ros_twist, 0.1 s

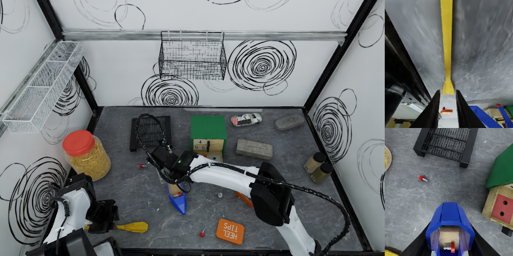R 310 141 101, 51 22 -83, 39 -92 0, 50. L 123 323 52, 0 -25 -97, 100 0 0, 29. Camera -117 58 861, 64 -1 -76, 0 -100 1

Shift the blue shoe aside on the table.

right_twist: {linear: {x: -0.009, y: -0.017, z: -0.041}, angular: {x: -0.08, y: 0.04, z: 0.02}}
right_gripper: {position: 0.039}
left_twist: {linear: {x: 0.000, y: 0.000, z: 0.000}, angular: {x: 0.00, y: 0.00, z: 0.00}}
left_gripper: {position: 0.030}
